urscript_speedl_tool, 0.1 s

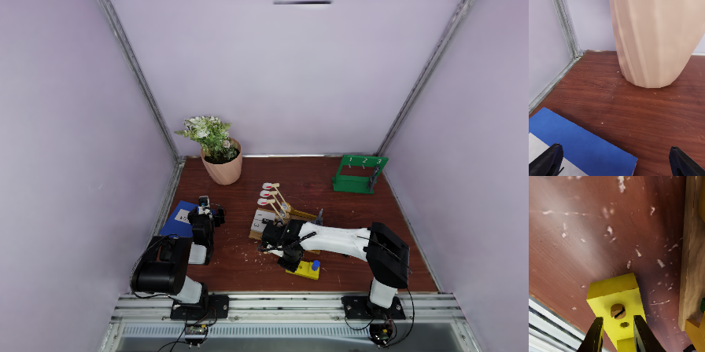R 94 831 265, 7 100 1, 48 -4 88, 24. L -257 789 482, -18 28 94, 98 8 17, 86. Camera 884, -1 77 64, 100 1 0

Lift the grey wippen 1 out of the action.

speedl(in_tool([0.030, 0.182, -0.130, 0.20, 0.86, -0.66]), a=5) # right
rq_move(188) # right
speedl(in_tool([0.000, 0.000, 0.000, 0.00, 0.00, 0.00]), a=5) # left
rq_move(0) # left
